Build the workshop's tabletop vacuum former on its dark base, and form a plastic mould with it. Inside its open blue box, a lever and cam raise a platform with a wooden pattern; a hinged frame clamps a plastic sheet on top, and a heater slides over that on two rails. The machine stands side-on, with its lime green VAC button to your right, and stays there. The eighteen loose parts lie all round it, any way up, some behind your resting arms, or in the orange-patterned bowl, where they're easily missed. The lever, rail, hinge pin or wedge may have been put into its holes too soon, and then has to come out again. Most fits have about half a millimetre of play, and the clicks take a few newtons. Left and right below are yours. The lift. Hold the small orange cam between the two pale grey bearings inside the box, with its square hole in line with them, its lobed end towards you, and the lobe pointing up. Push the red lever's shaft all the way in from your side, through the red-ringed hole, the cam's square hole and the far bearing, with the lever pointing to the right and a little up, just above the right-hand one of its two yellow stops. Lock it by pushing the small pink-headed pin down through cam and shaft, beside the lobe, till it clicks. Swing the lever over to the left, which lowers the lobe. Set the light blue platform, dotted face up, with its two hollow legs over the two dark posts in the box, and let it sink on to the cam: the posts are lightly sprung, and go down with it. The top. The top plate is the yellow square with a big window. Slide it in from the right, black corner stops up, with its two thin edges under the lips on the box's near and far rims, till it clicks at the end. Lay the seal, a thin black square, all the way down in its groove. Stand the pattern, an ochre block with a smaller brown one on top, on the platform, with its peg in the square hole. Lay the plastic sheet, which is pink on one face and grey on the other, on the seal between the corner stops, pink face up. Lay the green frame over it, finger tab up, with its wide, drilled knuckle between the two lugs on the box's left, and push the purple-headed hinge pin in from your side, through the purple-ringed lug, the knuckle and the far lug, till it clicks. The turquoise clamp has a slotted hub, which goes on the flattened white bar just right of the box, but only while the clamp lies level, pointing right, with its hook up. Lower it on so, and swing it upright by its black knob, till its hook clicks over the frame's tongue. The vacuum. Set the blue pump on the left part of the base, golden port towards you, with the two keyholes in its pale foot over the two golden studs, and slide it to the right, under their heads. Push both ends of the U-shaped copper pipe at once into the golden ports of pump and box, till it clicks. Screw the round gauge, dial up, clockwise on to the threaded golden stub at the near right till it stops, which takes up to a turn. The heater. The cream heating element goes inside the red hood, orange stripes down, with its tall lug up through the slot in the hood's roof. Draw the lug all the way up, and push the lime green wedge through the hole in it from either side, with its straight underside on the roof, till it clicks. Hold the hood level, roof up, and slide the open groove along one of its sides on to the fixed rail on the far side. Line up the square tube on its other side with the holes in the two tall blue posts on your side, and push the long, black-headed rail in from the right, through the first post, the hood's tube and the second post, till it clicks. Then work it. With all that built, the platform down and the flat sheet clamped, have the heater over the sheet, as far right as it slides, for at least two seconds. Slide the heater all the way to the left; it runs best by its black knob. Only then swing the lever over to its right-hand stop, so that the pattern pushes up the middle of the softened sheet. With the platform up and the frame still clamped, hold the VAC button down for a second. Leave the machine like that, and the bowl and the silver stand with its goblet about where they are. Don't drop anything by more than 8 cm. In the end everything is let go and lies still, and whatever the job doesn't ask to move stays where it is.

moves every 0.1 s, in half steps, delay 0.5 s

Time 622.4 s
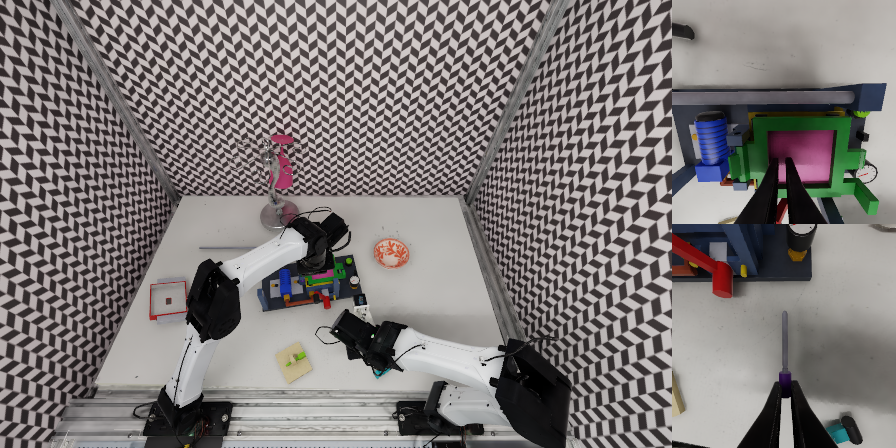C551 R516710325499590544599495513011 L486699370495597524599502515007

L502500501502500501505
hold
hold
hold
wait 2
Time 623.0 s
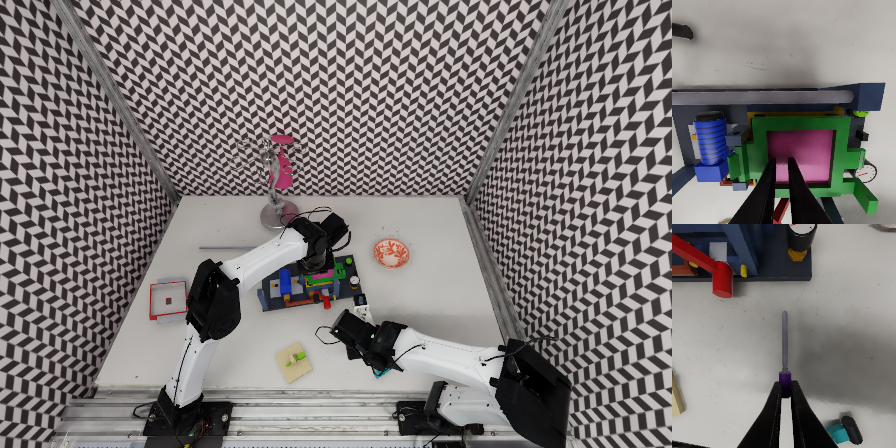C551 R516710325499590544599495513011 L486699370495597524599502515012

hold
hold
hold
L497500501500500500506
L497500501500500500506
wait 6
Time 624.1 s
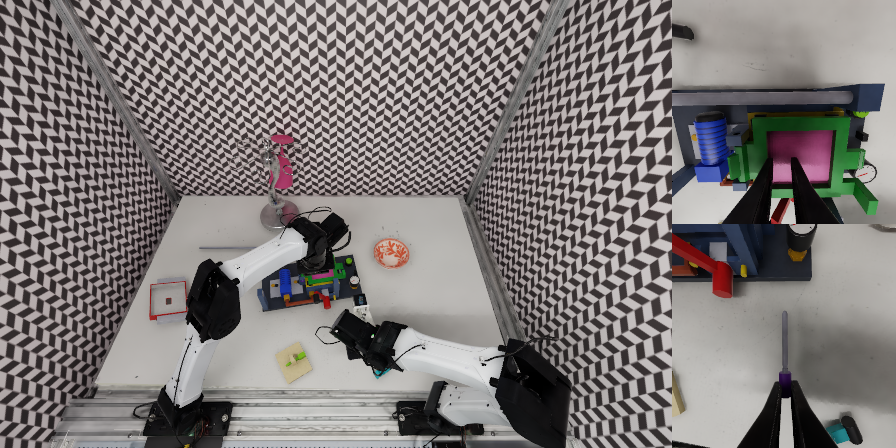C551 R516710325499590544599495513011 L486699370495597524599502515018

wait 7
L500500500500500500506
L500500500500500500506
hold
hold
hold
hold
hold
hold
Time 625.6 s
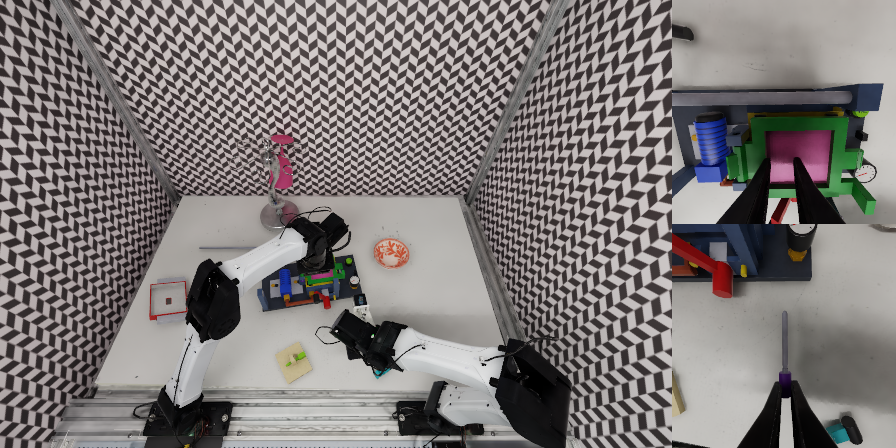C551 R516710325499590544599495514011 L486699370495597525599501515023

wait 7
L500500500500500500506
L500500500500500500506
hold
hold
hold
hold
hold
hold
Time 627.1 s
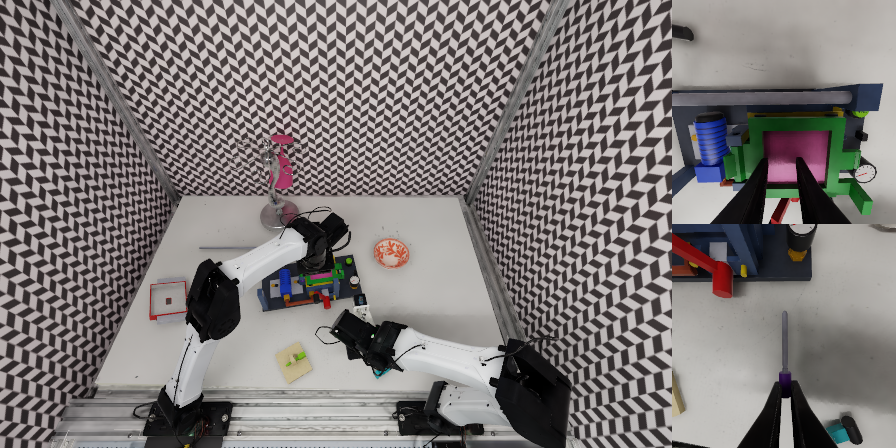C551 R516710325499590544599495514011 L486699370495597525599501515029

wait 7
R497476501 L500500500500500500482
R497454501 L500500500500500500482
R490426505 L500486500500500500489
R490412505499500496490 L500470500
R495420502498500493490 L502462501
R483442507500502483490 L488450504501502496513
R472466514498504474490 L471448505498504499513
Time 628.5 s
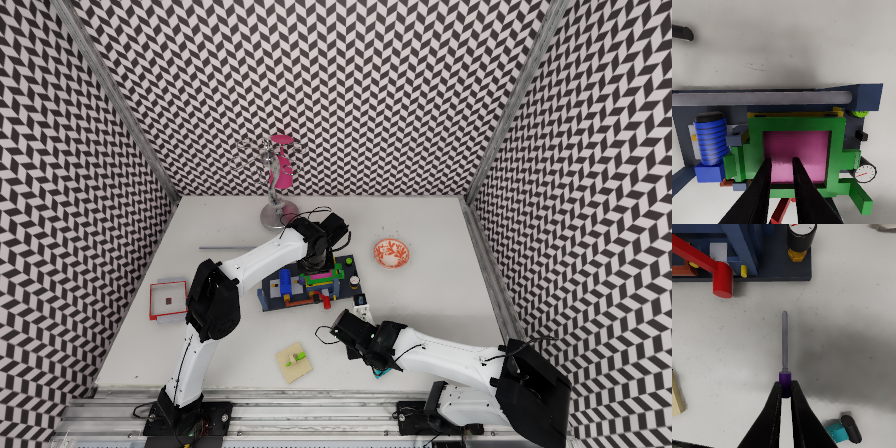C551 R516709325499590544599495514011 L486699370495597525599501515017

R459478522498504468490 L457446502496506501508
R452482528502506469490 L439448505496510501512
R450486529506506470490 L430454501494512498511
R450490529508506471490 L425460496494516498506
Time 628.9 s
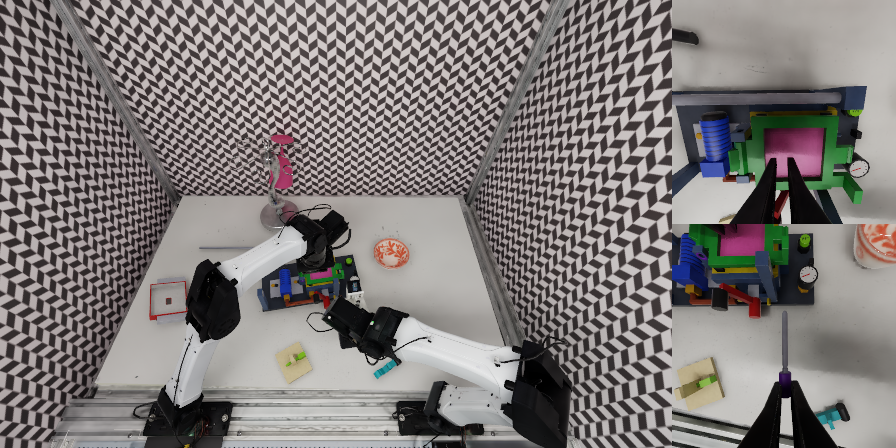C551 R511695327496589545599497514011 L486696371496597525599501515013

R449502525510506470490 L420472487492518499500
R449508525511504468490 L422480486492520499500
R450514521511504468490 L427484486492520499500
R462526519512504472490 L430486482492522497500
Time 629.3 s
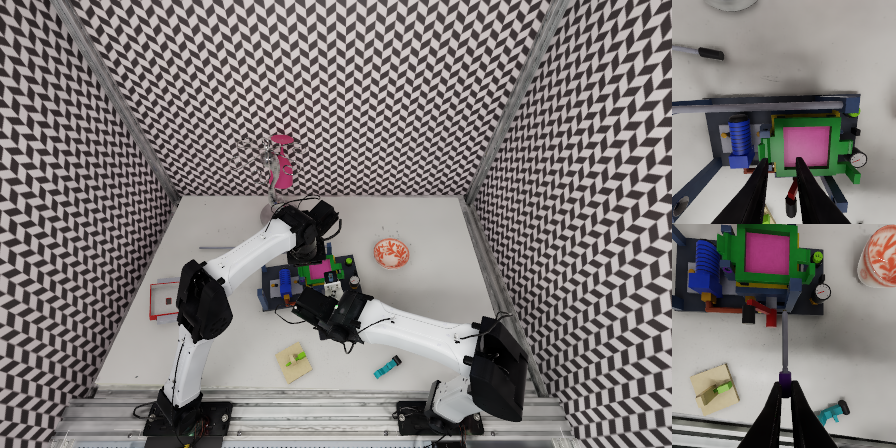C551 R500692331506590544598486515011 L479688372495596526599501513031

R474534514511504474490 L429486478493524496500
R483538511510504476490 L432488477495524496500
R494534517510504482490 L436486476498524495500
R507532523508504488490 L439488475500524494500
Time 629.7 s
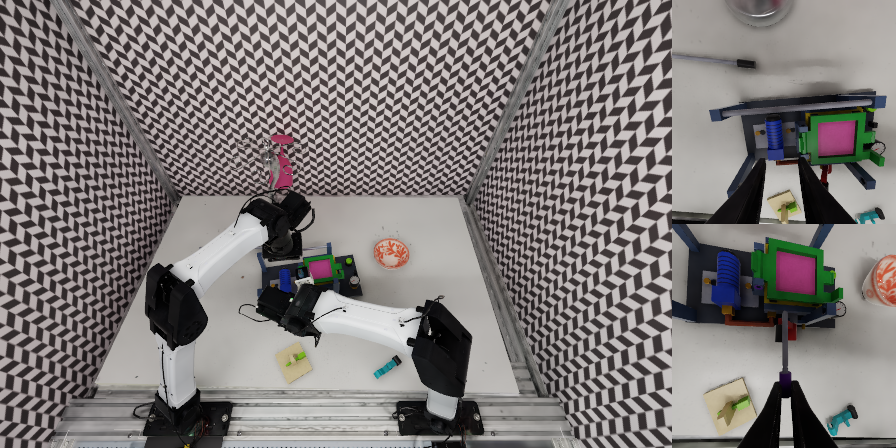C551 R486693335516587547595474515011 L464682371496597525600502507033

R514526526507504492490 L441492474498524493500
R514518526506504494490 L441494469500524494500
R518518523505502491490 L441496467500526494500
R521516520504502489490 L445500464502526494500
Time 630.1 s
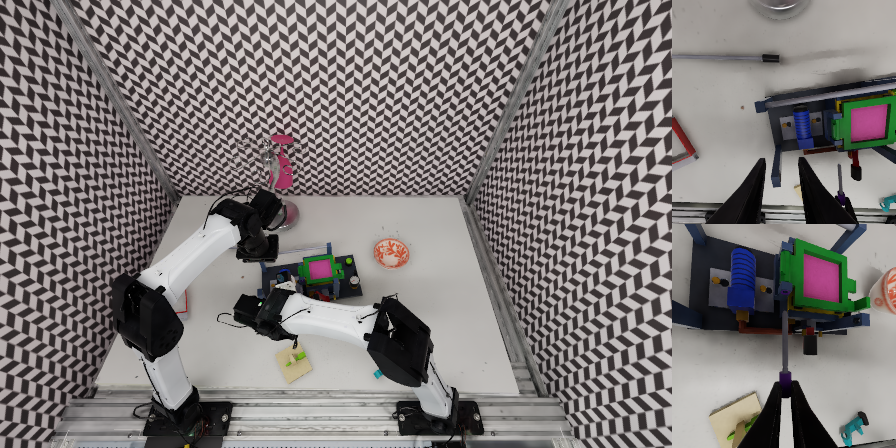C551 R478700337524584549592465514011 L450679367497597522600503499033

R521512518504502489490 L455500465502524494500
R521510518504500489490 L467504472503522492500
R519510517503500491490 L478506478503520492500
R519508517503500491490 L484506484503518492500
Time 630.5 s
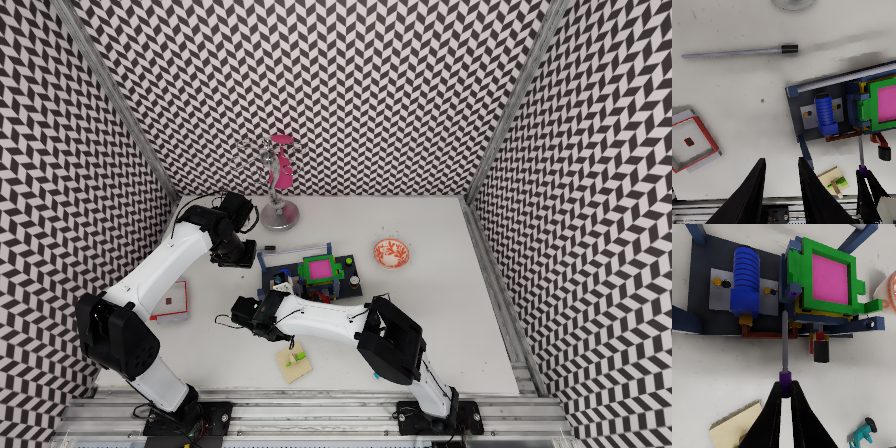C551 R477702338525583550593464513011 L437677361499598522600503491033

R519508513503502491490 L494504494502514494500
R521508513502502488490 L499504497502512494500
R521508513502502488490 L501506498503510492500
R518508515501502490490 L499508496501508492500
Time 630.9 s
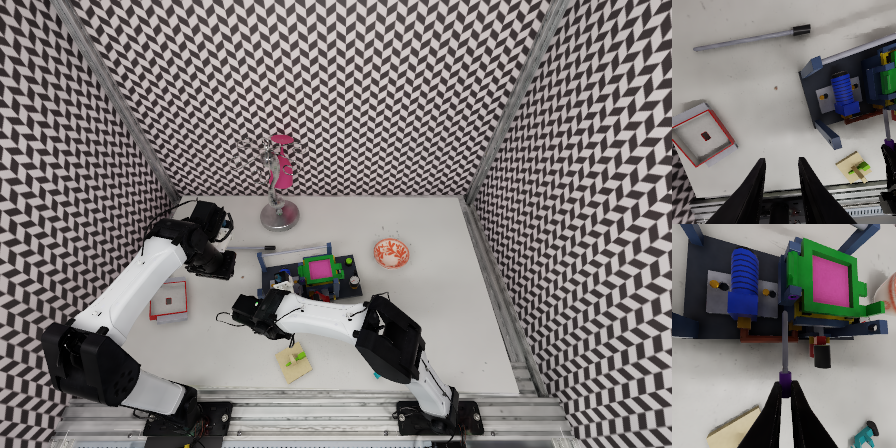C551 R477703340525583550593464513011 L427677354500597523598504483033

R516504514503502491490 L499504496503508492500
R516502516503502491490 L501502498503508492500
R514502515503500492490 L499504496503508492500
R514502515503500492490 L502504501501506492500
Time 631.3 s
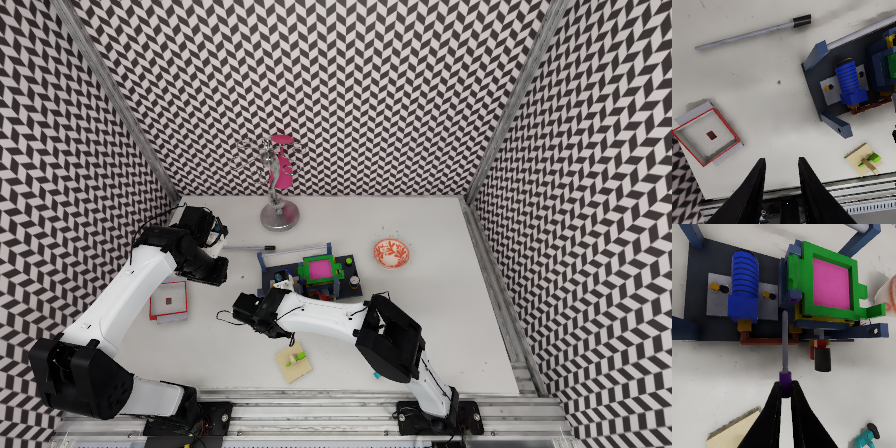C551 R477703340525583551593464513011 L424677351501597524597504477033

R514500513503502492490 L507504504501506492500
R515502512503502492490 L512504508500504494500
R515500512503502492490 L512504508500504494500
R515502512503502492490 L512504508500502494500
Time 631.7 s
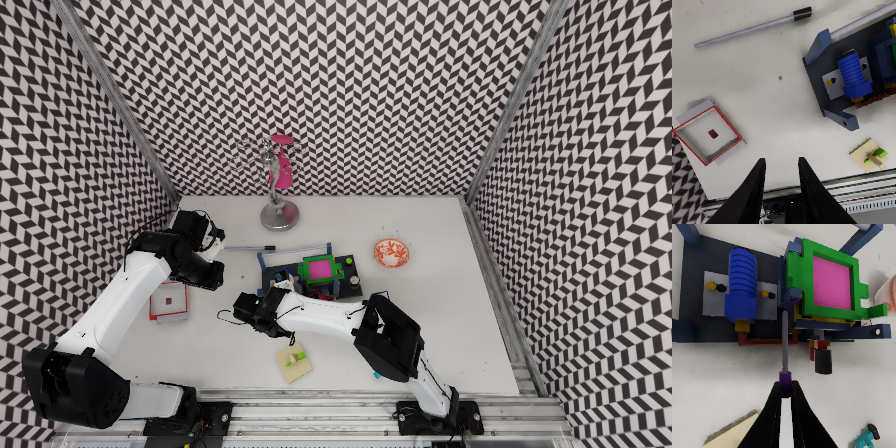C551 R477704341525583550592464513011 L422677349502597524597504475033

R513502511504502493490 L512504508501502492500
R508500507504500495490 L510504508500502494500
R506500502 L509504505
R504498499 L505506504
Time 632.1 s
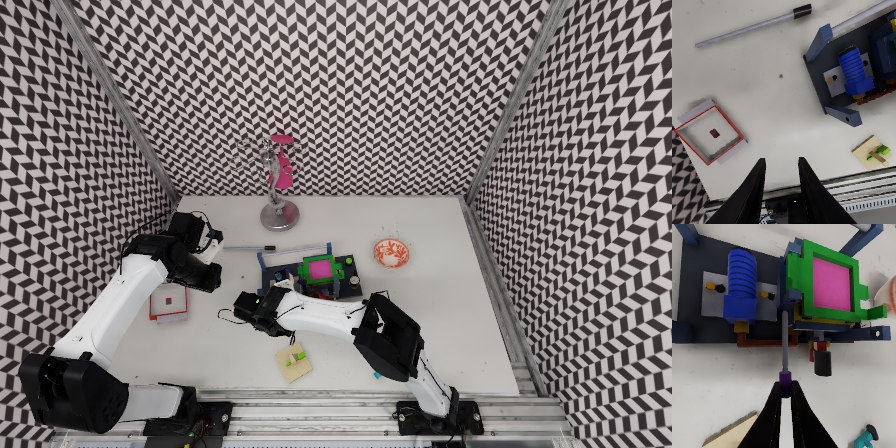C551 R477704341526583550592463513011 L421677348503597524596504473033

L501506503
L499506502
R503500497
R503500497
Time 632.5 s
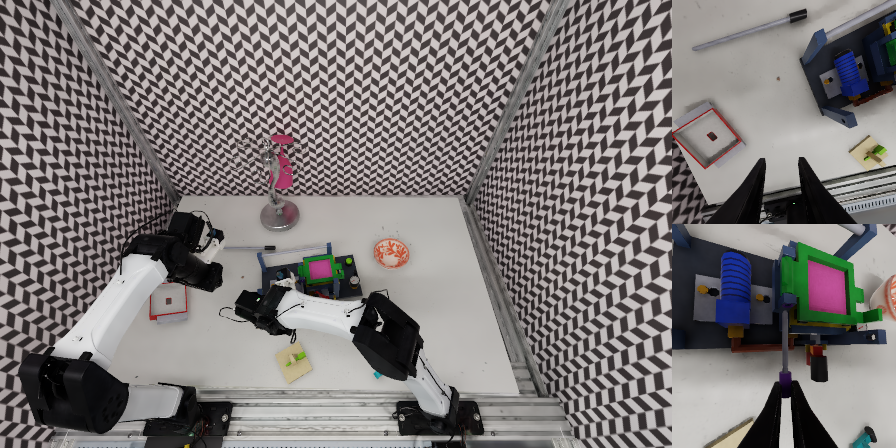C551 R478704343528581551592462512011 L422677349505597525596502472033

hold
hold
hold
hold
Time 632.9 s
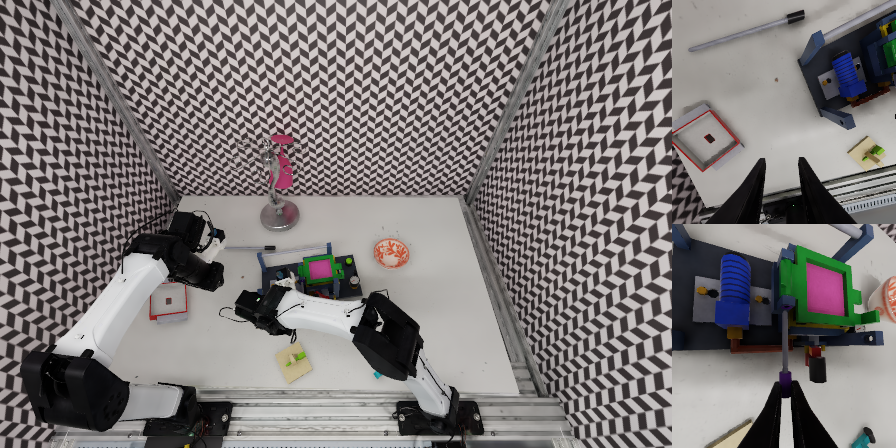C551 R479704343528581552591461512011 L422678349506597525596501472033

hold
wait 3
R502498501498500499490
R502498501494502498490
hold
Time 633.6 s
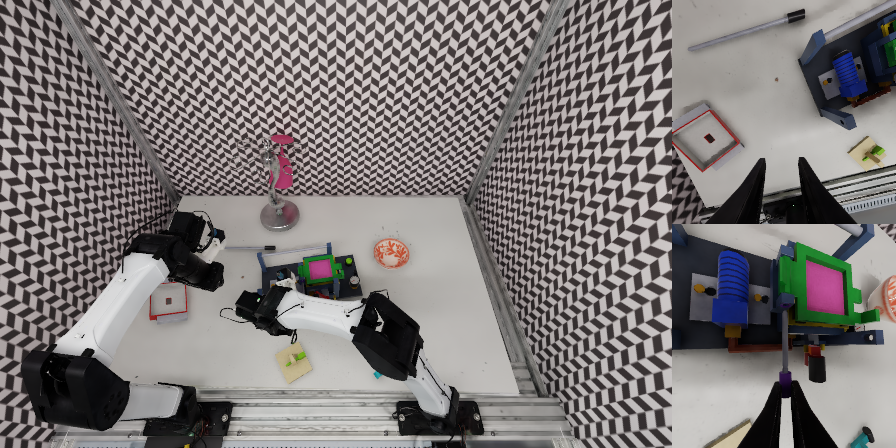C551 R479704343528581552591460512011 L422678349506597525596501472033

R497498501
R495500502
R493500502
R491502501
R493504502
R496506499
R500508500
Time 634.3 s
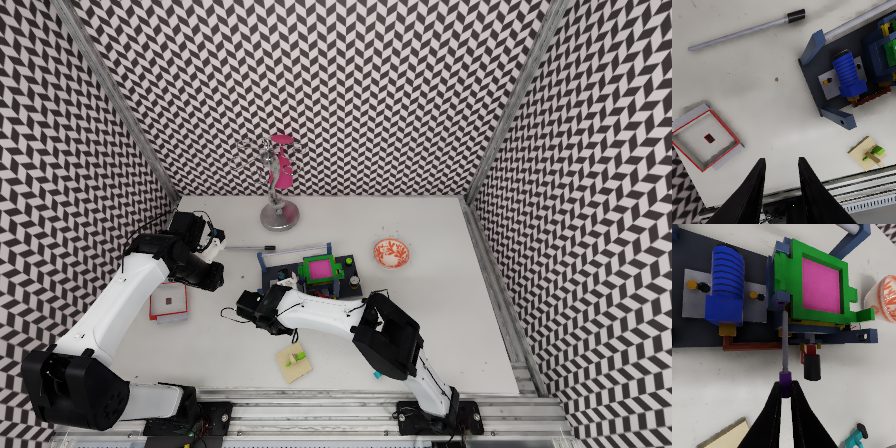C551 R480703343530581551590458512011 L422678349506597525596501472033

R500504500
R500502500
hold
hold
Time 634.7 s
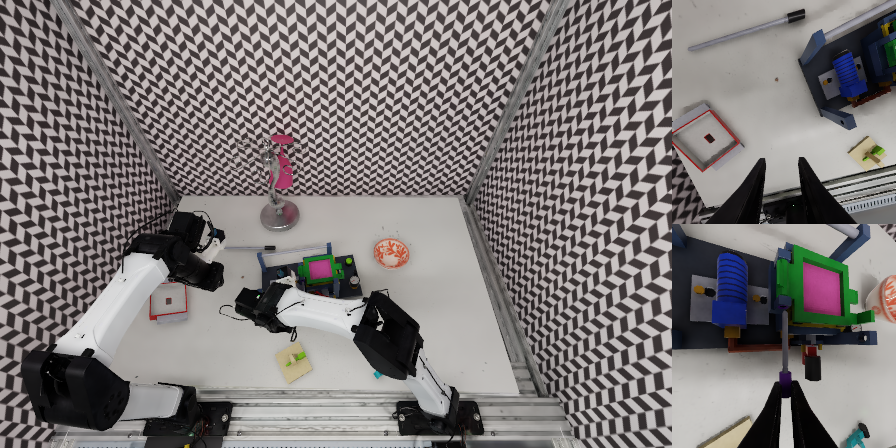C551 R479703343529581550591460512011 L422678349506597525596501472033

R499498504
R496498507503500503490
R497498509
R497498509
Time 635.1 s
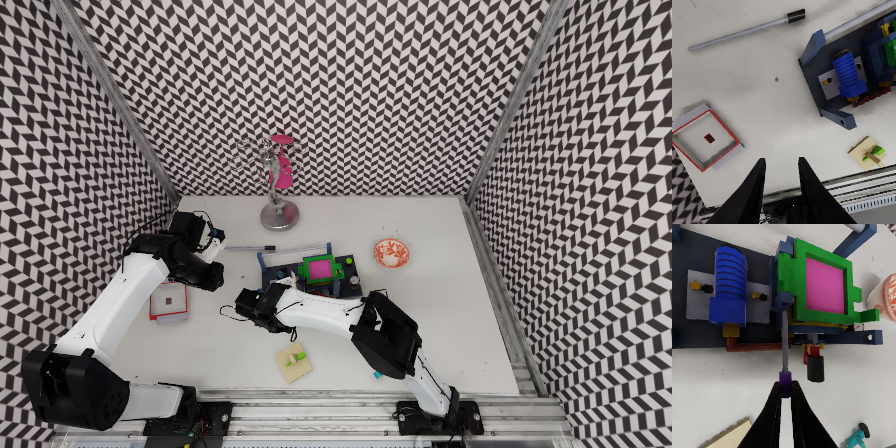C551 R479704343530582549591460512011 L422678349506597525596501472033

R496500511
R494500511
R494498513
R492498512
R492498510
R493498508
R493498508
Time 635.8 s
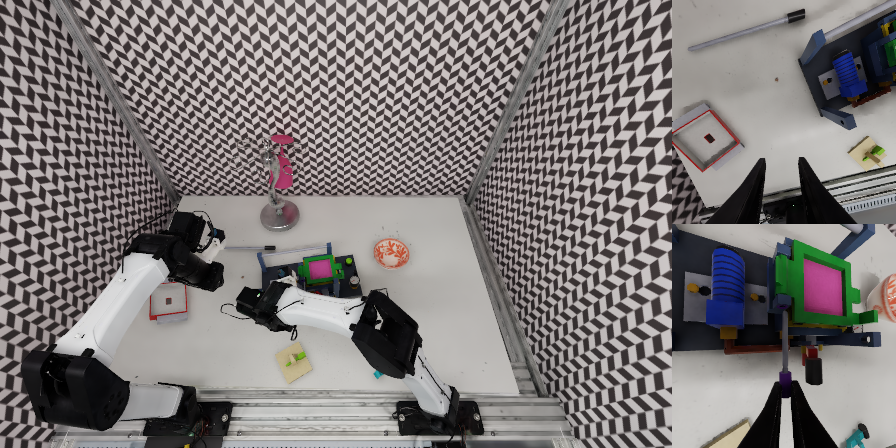C551 R480704344530582549591460512011 L422678349506597525596501472033

R493498508
R493498508
R493498508
R493498508
